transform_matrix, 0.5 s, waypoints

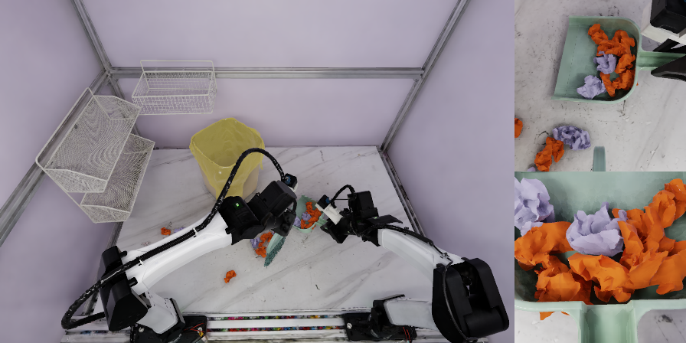R 296 -190 77, 43 40 -81, 71 -70 4, 24. L 243 -22 247, 50 -45 -74, -59 -81 9, 8. Camera -128 71 893, 63 -2 -77, -2 -100 1
right matrix: 0.550 0.714 0.433 0.296 0.594 -0.699 0.398 -0.190 0.587 0.038 -0.809 0.077; gripper: 0.024
left matrix: 0.640 -0.586 0.498 0.243 -0.391 -0.806 -0.445 -0.022 0.662 0.090 -0.744 0.247; gripper: 0.008

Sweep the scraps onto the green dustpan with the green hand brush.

right matrix: 0.208 0.964 0.168 0.347 0.737 -0.267 0.621 -0.168 0.644 -0.005 -0.765 0.100; gripper: 0.000
left matrix: 0.661 -0.176 0.729 0.266 -0.107 -0.984 -0.140 0.034 0.742 0.014 -0.670 0.266; gripper: 0.000
